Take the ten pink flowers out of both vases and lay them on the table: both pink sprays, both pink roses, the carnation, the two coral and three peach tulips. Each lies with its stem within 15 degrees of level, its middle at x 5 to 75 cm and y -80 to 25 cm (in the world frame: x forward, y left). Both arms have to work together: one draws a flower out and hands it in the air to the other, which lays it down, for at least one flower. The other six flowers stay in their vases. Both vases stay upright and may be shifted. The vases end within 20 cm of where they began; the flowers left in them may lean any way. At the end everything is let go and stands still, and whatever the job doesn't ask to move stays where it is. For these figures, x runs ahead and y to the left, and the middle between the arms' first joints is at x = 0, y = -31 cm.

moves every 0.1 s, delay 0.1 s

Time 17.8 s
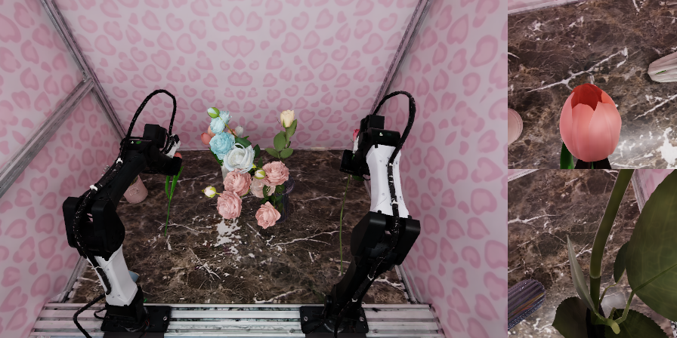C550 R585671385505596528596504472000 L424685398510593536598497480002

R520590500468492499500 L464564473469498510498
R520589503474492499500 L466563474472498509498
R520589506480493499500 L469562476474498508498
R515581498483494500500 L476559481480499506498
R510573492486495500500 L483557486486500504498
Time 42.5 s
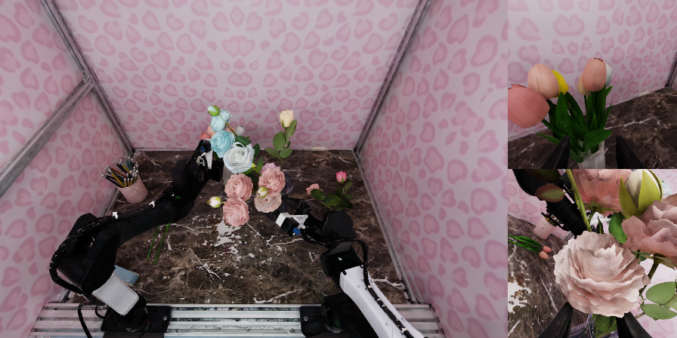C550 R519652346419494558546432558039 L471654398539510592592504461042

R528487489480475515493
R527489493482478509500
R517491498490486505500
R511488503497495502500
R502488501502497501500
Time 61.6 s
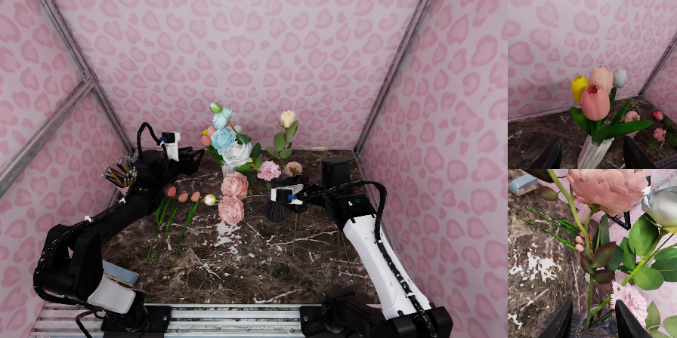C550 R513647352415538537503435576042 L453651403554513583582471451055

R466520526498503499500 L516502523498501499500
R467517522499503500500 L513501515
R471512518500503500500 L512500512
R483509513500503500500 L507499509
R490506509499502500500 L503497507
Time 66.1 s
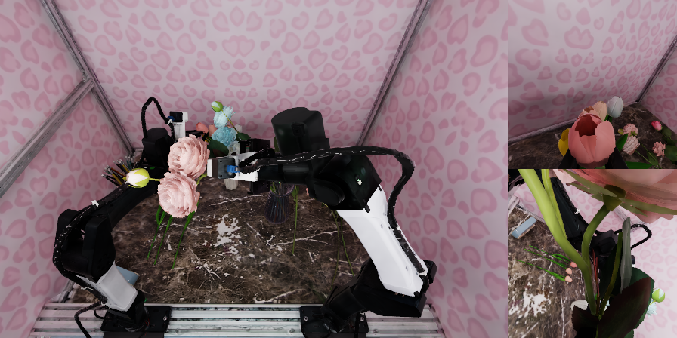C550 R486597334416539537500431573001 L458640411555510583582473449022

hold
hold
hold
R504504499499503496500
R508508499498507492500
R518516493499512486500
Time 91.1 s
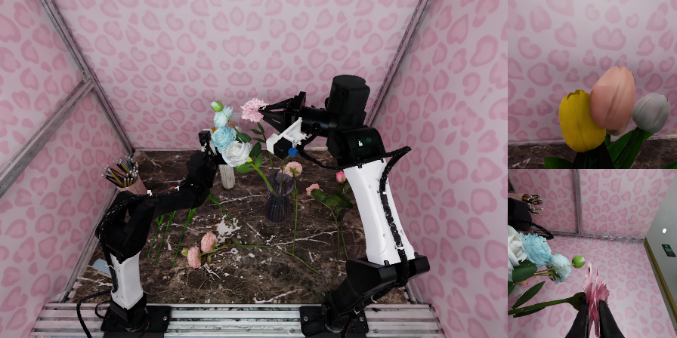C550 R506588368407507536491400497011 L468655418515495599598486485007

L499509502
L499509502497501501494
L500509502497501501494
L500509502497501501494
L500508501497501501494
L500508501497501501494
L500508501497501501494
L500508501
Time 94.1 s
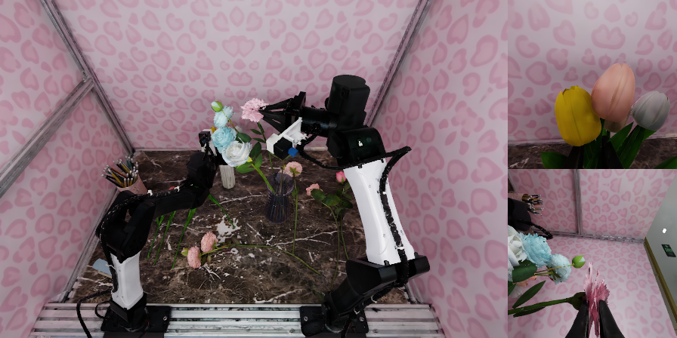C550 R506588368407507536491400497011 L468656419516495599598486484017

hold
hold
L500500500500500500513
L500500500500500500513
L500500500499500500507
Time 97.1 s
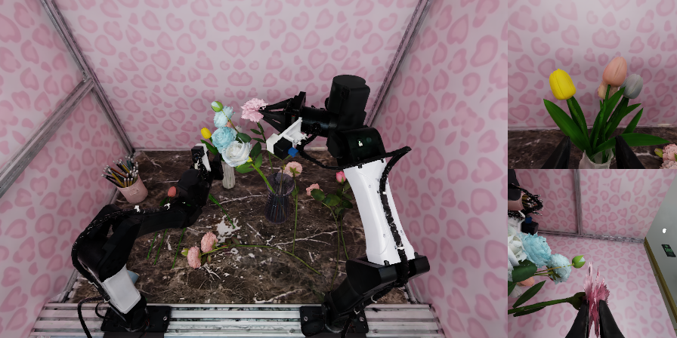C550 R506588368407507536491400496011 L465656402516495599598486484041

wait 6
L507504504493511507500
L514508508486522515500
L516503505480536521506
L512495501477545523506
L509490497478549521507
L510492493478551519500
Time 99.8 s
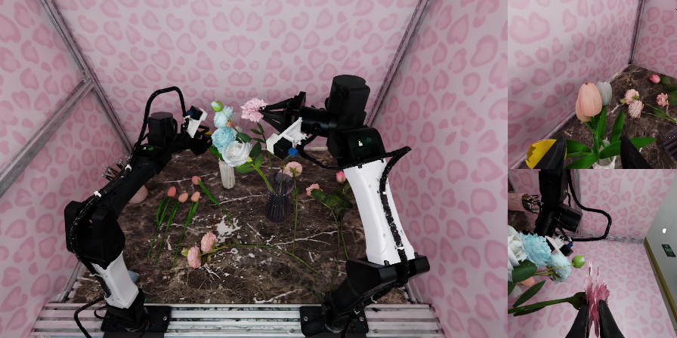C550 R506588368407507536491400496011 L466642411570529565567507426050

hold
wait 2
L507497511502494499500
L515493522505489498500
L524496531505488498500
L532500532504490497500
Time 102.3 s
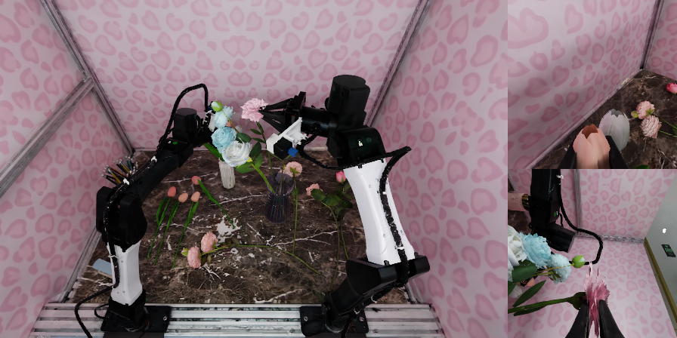C550 R506588368407507536491400496011 L478646424565529570572508431022

L501471499500499498490
L499470499502499497490
L500485499
hold
L500503500
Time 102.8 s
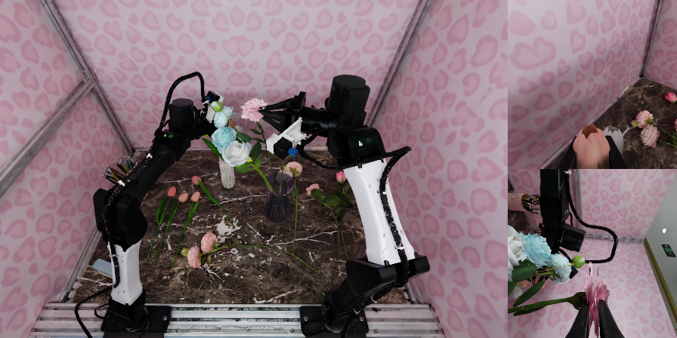C550 R506588368407507536491400496011 L478636424565525572572509431022

L500502500
hold
hold
hold
hold
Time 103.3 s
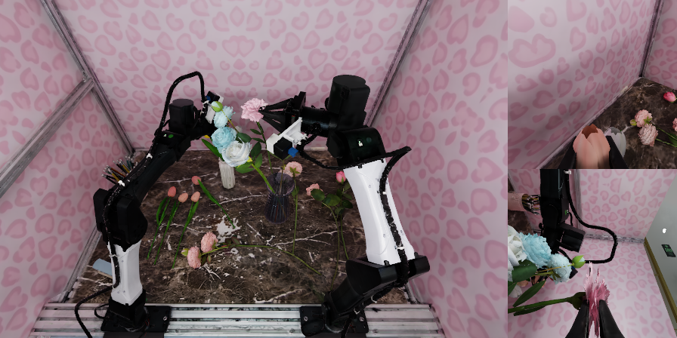C550 R506588368407507536491400496011 L478636424565525571572508431022

L499495499500501499490
L498489498
L494465492502501496490
L490442485504502493490
L484429481506502490490
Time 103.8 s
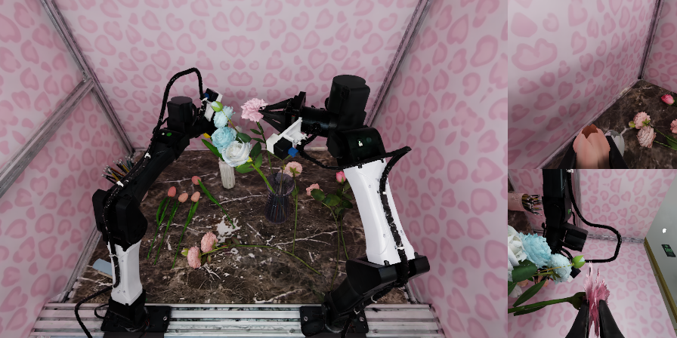C550 R506588368407507536491400496011 L477629424566523572572506431022

L479424476507502489490
L475424472507502489490
L474420468508502488490
L472423466506501488490
L469429465503500488490
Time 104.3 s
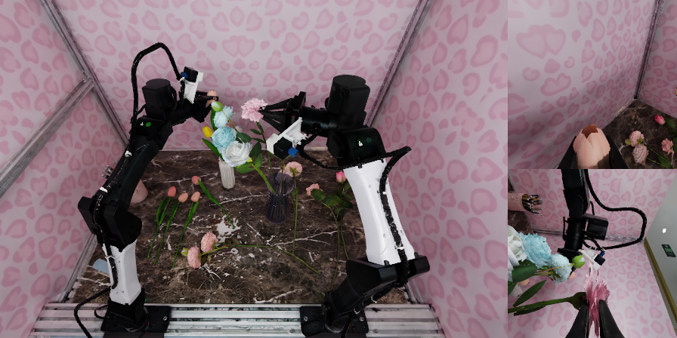C550 R506588368407507536491400496011 L468606419568509573573501432022

L466452468492492486490
L464474470480485484490
L477514471467480483490
L487545472459477483490
L490566471456476484490
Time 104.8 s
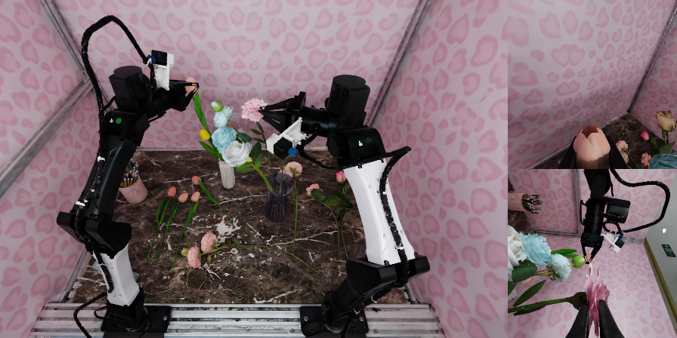C550 R506588368407507536491400496011 L456599411556515581581473449022

L491574470456476485490
L486577469458475487490
L482577466460474489490
L482578462462473491490
L483579459463473492490
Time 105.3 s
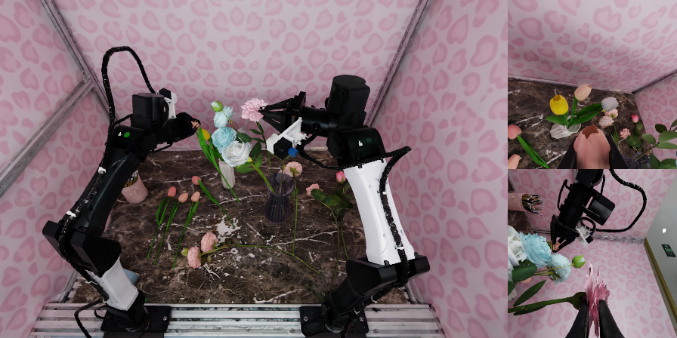C550 R506588368407507536491400496011 L454631401539553575583444497022

R500498499498503499490 L484579458464472493490
R500497498495506499490 L485579457464472494490
R496499482493509498490 L487582457464471496490
R492503468492512498490 L488587457463471498490
R482503460494510501490 L489587455463471499490
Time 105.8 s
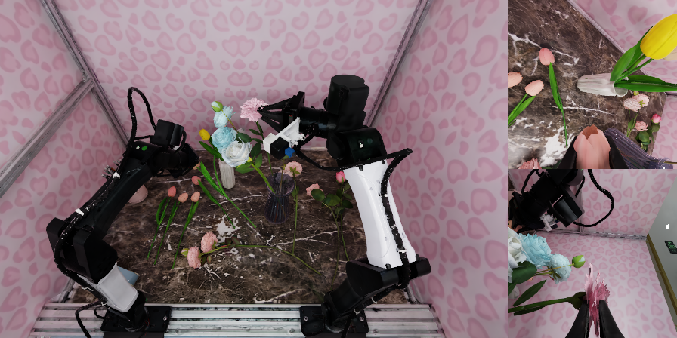C550 R503588365409510540489401501011 L450663387523582553571449549022

R476499461499508505490 L490589453463470500490
R471505476501507507490 L493588448463471501490
R467513491501508508490 L496584445463472501490
R466522505503510507490 L497579448467474501490
R468524510506511507490 L497577451471476501490
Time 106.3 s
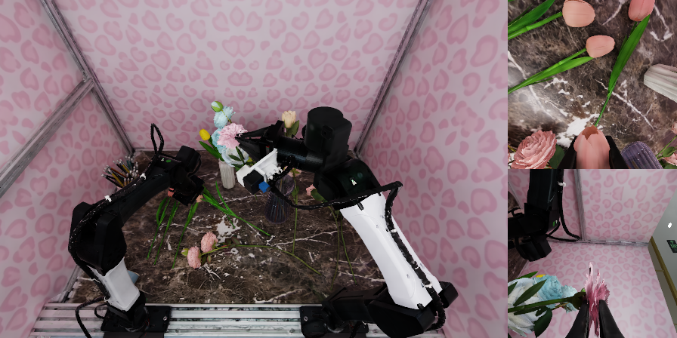C550 R489596349409509541492400503011 L448697372511598517547479586022

R472522510509510506490 L498567462479483502490
R475519508511508505490 L501556475487489501490
R481512504510505504490 L502539485494495501490
R486508502508503503490 L501527488496499501490
R492502501504501502490 L500517488497501501490
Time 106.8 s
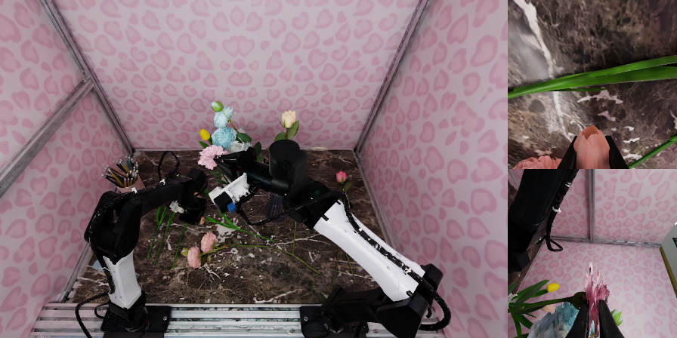C550 R478612350412508546490400499011 L447717364508600503533495594022

R495502501501500501490 L498512487496502502490
R497500501 L494506486494501503522
R497500501 L491501486493500504522
R497500501 L491500486493500504519
R497500501 L493500485493501504500
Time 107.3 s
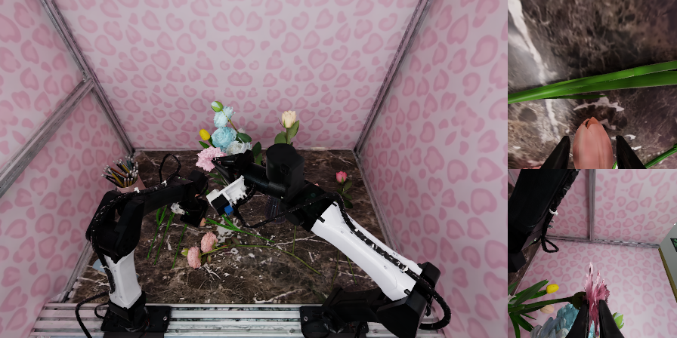C550 R477612350412508546491400499011 L447719365509600503533494594043

R497501501 L493501486494501503500
R497500501 L493502486494501503500
R497500502 L493502486494501503500
R498501502 L493502486494501503500
R498501502 L494501487495501503500
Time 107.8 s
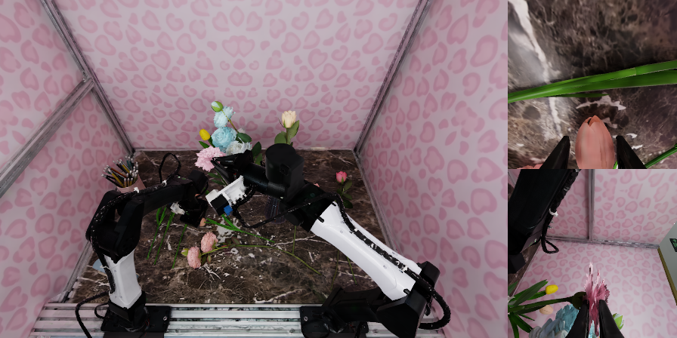C550 R477612350412507546491400498011 L447718364508600501533496594043

L495501490496501502500
L496501493497501502500
L497501496
L498501498
hold
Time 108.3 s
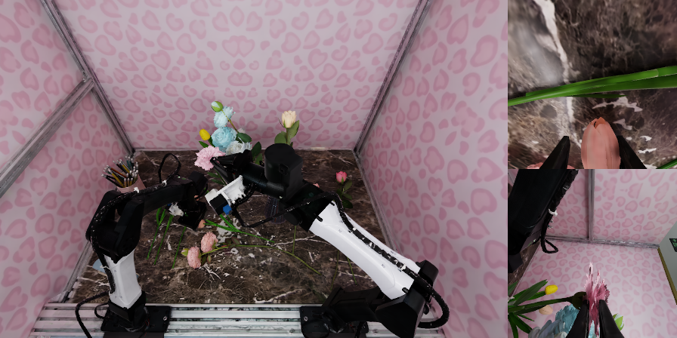C550 R476612350412507546491400498011 L446719361506600497534500594043

hold
hold
L496484500502501503500
L493466499503503505500
L498444502512511505500
L507425507522520504500
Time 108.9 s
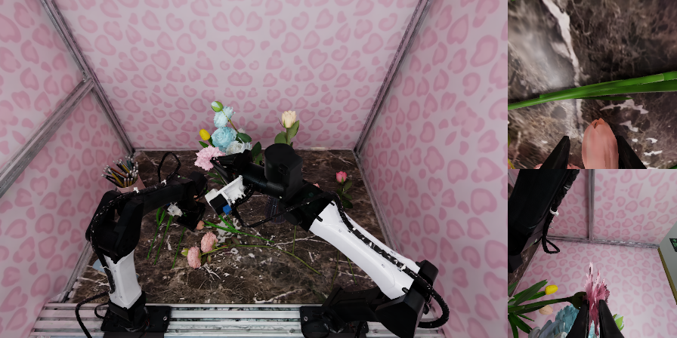C550 R476612351412507546491400498011 L443715360502600497536502593043

L515432511534527504500
L522449514542531504500
L521466511543530504500
L520470512542528503500
L522458516545527500500
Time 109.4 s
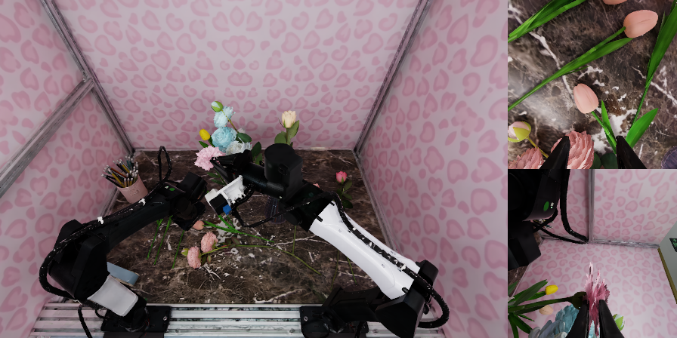C550 R476612351412507546491400498011 L448699357503594535568472568043

L524447517547527498500
L525440513548526498507
L525436510548525497507
L525434506548525498506
L524432502548525498500
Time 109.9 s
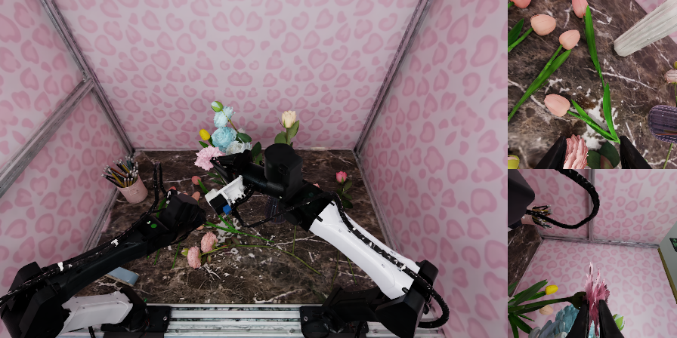C550 R476612351412507546491400498011 L453686355521568570584451523050

L526430497549525498505
L527428492550525498500
L528426486551525498505
L528423480551525497500
L526420474553524496500
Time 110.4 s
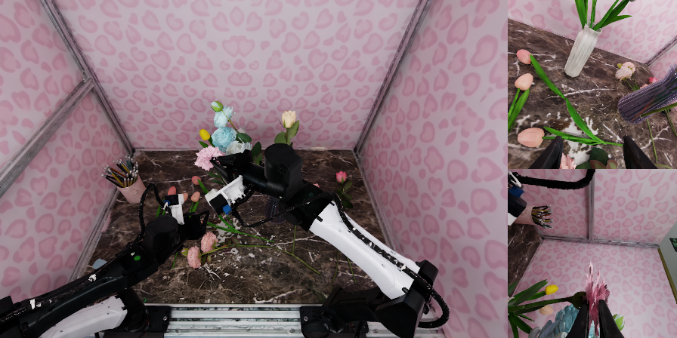C550 R476612350412507546491400498011 L459673349543531584586456472057

L523418468554523496500
L520418466553520495500
L518417465552517493500
L520427476543514493500
L521437486535511492500
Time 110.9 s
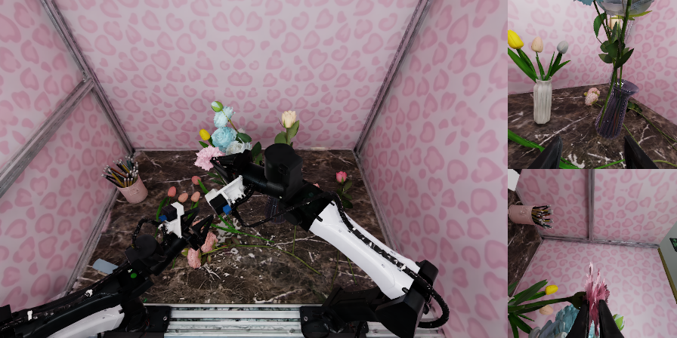C550 R476612350412507546491400498011 L466656340562491578576482437057

L518459498520507494500
L514473504510504494500
L507468500508503492500
L503460496509503489500
L501460494510503489500
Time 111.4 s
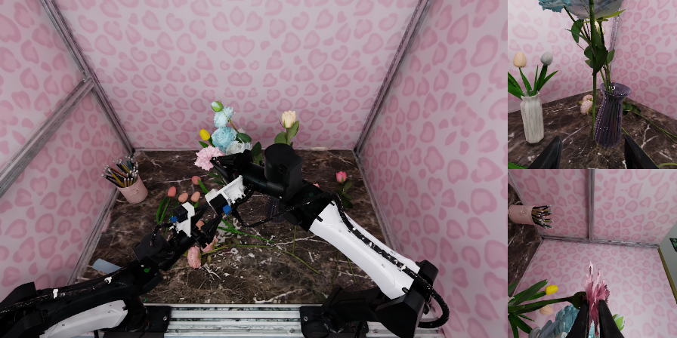C550 R476612350412507546491400498011 L472658343566491575574489434057

L500463494509503489500
L500464493509503490500
L500464494509503490500
L500467494508503490500
L500474495506503492500
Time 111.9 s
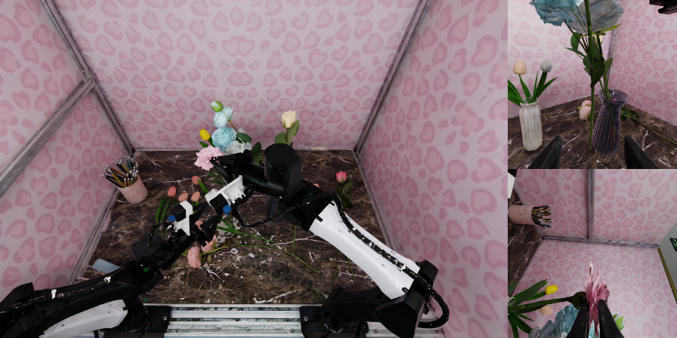C550 R476612350412507546491400498011 L472652342566485574573489432057

L500485496504502495500
L500493498502501498500
hold
hold
L500502500
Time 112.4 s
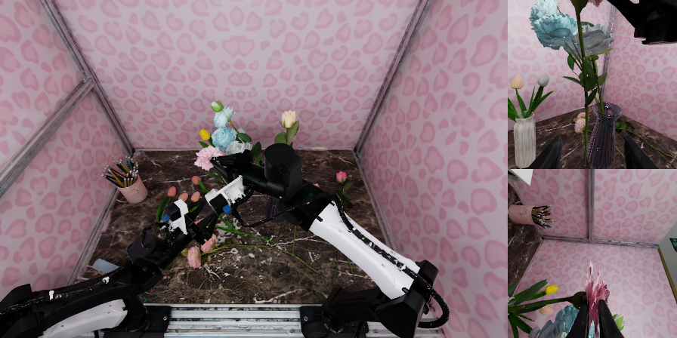C550 R476612350412507546491400498011 L472648341566479572571488431057

L500502500
L500502500
L500503501
L500503501
L500503501
L500503501
L500503501
L500503501
L500503501
L500503501
L500503501
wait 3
L503496510500501498500
L507491519500501496500
L516485531500501496493
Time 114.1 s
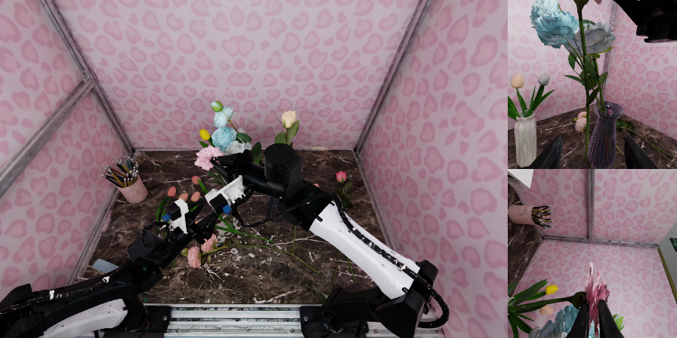C550 R476612351412507546491400498011 L472649344565480573572487432057

L524480536501502495493
L526481532502502496486
L523478526504502496490
L515482514504502496485
L509486508503501497490
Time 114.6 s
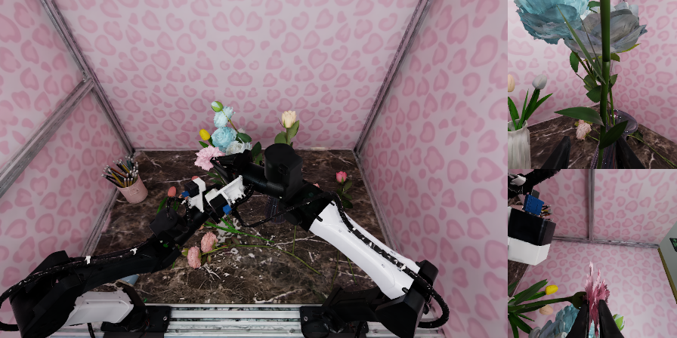C550 R476612351412507546491400498011 L482647358566483573572486432037

L504490500503501498495
L504492496504501499500
L503493496503501499468
L503493496503501499468
L502494497503500499487
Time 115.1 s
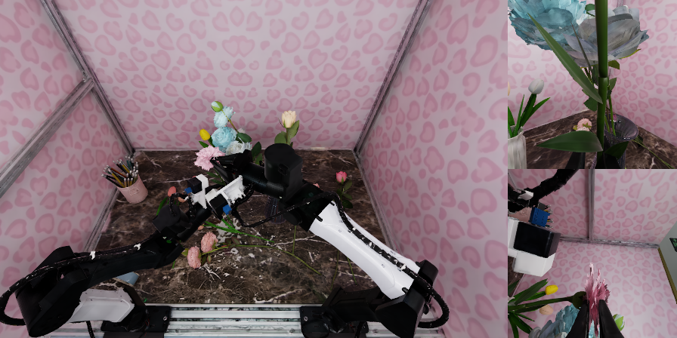C550 R476612351412507547491400498010 L484646358567482572571486430003

L499494499
L500494499
L500494499
L500494499
L499494500
L499494500
L499494500
L499495500
L499495500
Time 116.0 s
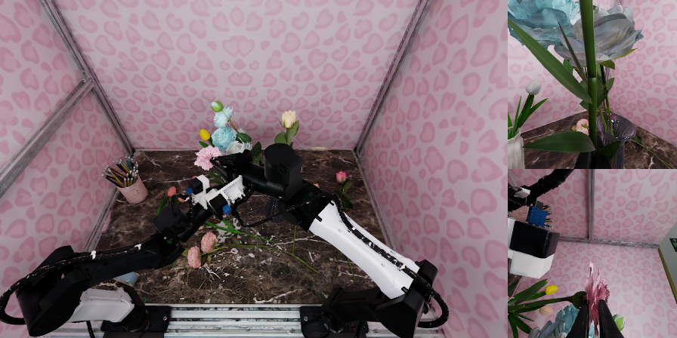C550 R476612351412507546491400498010 L484646358567481572571487431003

L499495500
L499495499
L499495499
L499495499
L499496499
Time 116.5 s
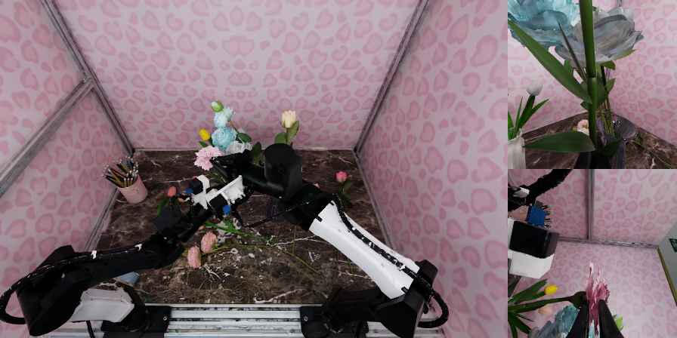C550 R476612350412507546491400498010 L483645358566481572572488431003

L499496499
L499496499
L500496499
L500496499
L500497499
L500497499
L500497499
L500497499
L500497499
L500497499
L500497499
L500497499
L500497500
L500497500
R501501500500500500538 L500499500
R500500499500500500538 L500500500
R515506491498498497527
R529509483497496495500 L502512501497500504497
R547509470498495496500 L502513501496500504497
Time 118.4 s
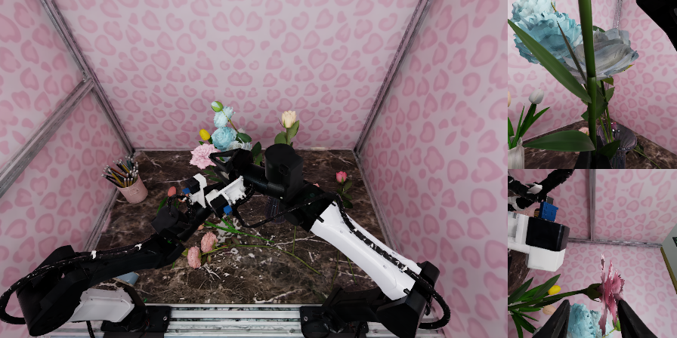C550 R480613349412510546490401503047 L483641358564474572571487431003

R558505461500495498500 L503518502495500506497
R553496461503495501500 L508539495490503515497
R545489466505495502500 L512556487486506524497
R526489481506497502500 L513574468482512535497
R511494494506499501500 L511590453479516543497
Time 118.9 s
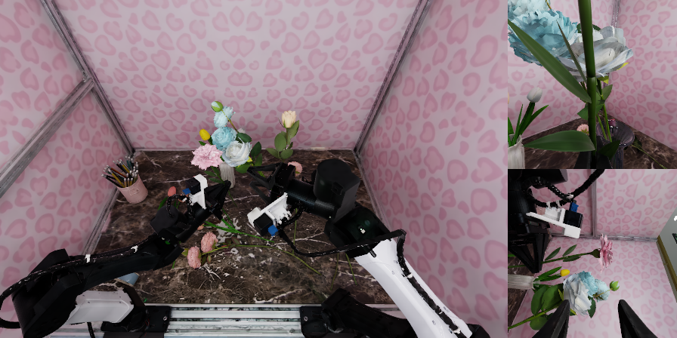C550 R503610336412508548492400502047 L484644355569483571570490429003

R500499500505498500500 L507598443477520547497
R497501503505498499500 L503602439476522549497
R497501503505498499500 L500603442474521548497
R496500502505498500500 L497599445474519546497
R496500502505498500500 L494597446473518546497
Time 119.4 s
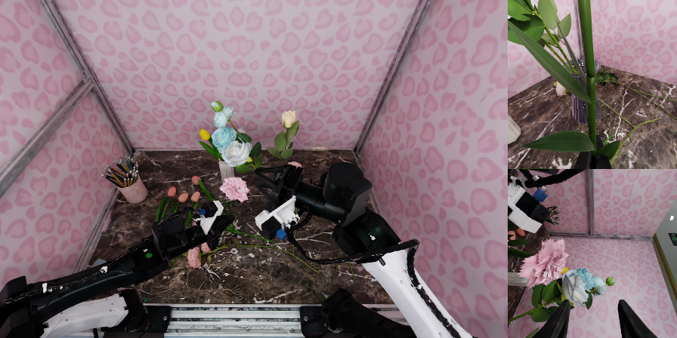C550 R504610335412508547492400502047 L487667334580532551553502415003

R497499502505498500500 L490596446474517546497
R497496502505499500500 L482595444476517547497
R498494501505499500500 L473591442477517547497
R499496500504499500500 L462578445480515548497
R499496499 L456567450483513548497
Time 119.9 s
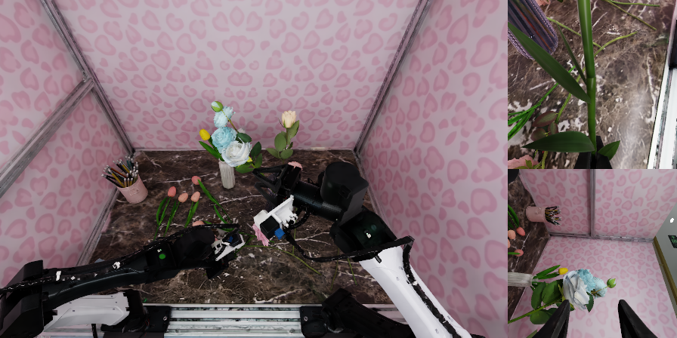C550 R503611336412508546491400499047 L486695316560577522533501406003

R500497499 L458554461485509547497
L460546471486505546497
L473543493489497537497
L484543509492491529497
L485542509495491518497
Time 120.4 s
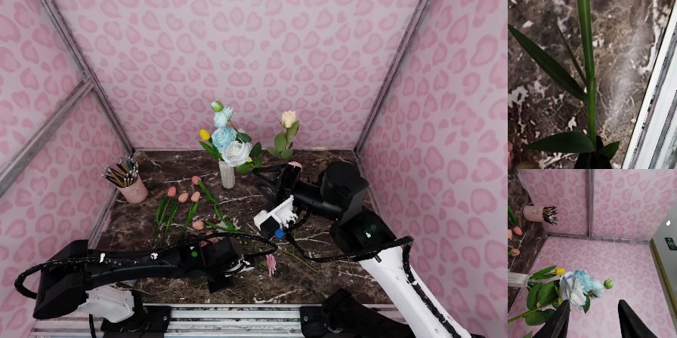C550 R503610336411507546491400498047 L483710309525597507526500404003

L486538504497494510497
L483527498498497506497
L481523495497498506497
L484515493496500507525
L488510490495502506526
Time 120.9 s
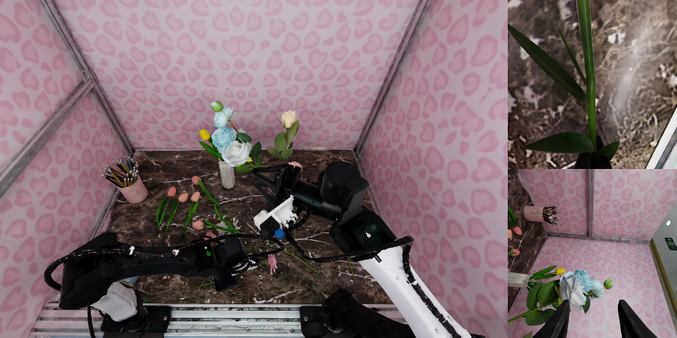C550 R503610336411507546491400498047 L484716311523597508530501405009

L487509490495502507519
L486509491495502507500
L486509492495501507500
L486510492495501507500
L486510492496502507500
L486510492496502507500
L486509492496501507500
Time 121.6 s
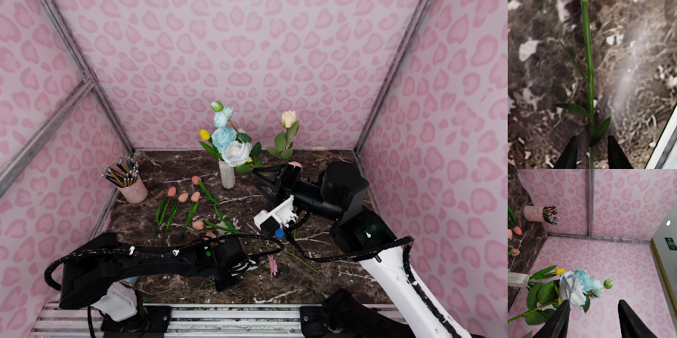C550 R503610336411507546491400498047 L484717310523597507529500404028

L487508493496501507500
L490506495497501505500
L494503497499500503500
L497501499
hold
